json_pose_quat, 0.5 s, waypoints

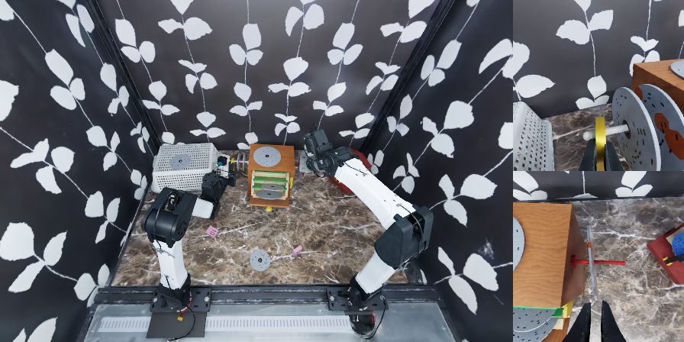R 421 -160 250, 65 -2 -76, -5 -100 -1, 12. L 489 156 164, 95 -32 -5, -32 -95 0, 8. Camera -122 56 856, 64 -1 -77, -1 -100 1
{"right": {"position": [0.421, -0.160, 0.250], "rotation": [0.004, 0.937, -0.024, 0.349], "gripper": 0.012}, "left": {"position": [0.489, 0.156, 0.164], "rotation": [0.113, 0.714, -0.116, 0.681], "gripper": 0.008}}

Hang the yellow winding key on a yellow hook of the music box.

{"right": {"gripper": 0.011}, "left": {"position": [0.490, 0.188, 0.170], "rotation": [0.109, 0.712, -0.113, 0.684], "gripper": 0.000}}
